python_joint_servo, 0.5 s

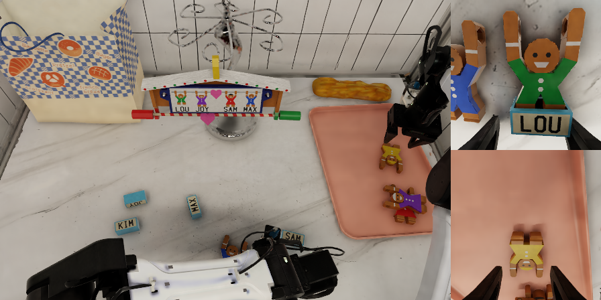R joints -16 145 139 -83 0 1, 469 -432 58, 0 1 -100, -28 -96 -1, 54. L joints -74 119 84 -53 -8 -59, 132 -63 16, 14 2 -99, -26 -96 -6, 66. Camera 4 5 714, 56 -1 -83, -1 -100 1
right.servo_j([-0.275, 2.530, 2.418, -1.451, -0.009, 0.015])
right.gripper.move(0.054)
left.servo_j([-1.293, 2.081, 1.464, -0.934, -0.142, -1.029])
left.gripper.move(0.066)

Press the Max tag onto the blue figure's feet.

right.servo_j([-0.277, 2.511, 2.275, -1.326, -0.015, 0.009])
left.servo_j([-1.237, 1.978, 1.536, -1.082, -0.106, -0.944])
left.gripper.move(0.061)
